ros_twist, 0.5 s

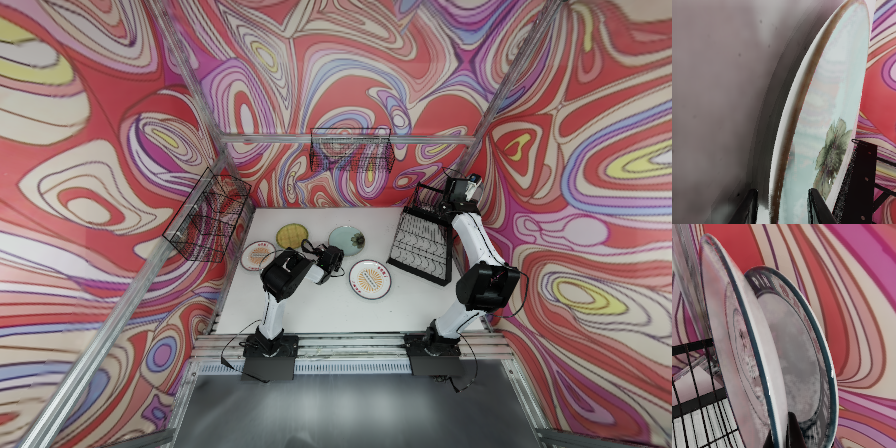R 455 -473 336, 51 -78 -37, -79 -59 15, 5. L 401 36 22, 75 -37 -55, 50 -24 83, 29. Camera -120 63 892, 64 -1 -77, 0 -100 0

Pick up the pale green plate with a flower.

right_twist: {linear: {x: -0.007, y: 0.002, z: -0.051}, angular: {x: 0.00, y: 0.02, z: 0.01}}
right_gripper: {position: 0.000}
left_twist: {linear: {x: 0.002, y: 0.000, z: -0.002}, angular: {x: -0.02, y: 0.01, z: 0.01}}
left_gripper: {position: 0.011}
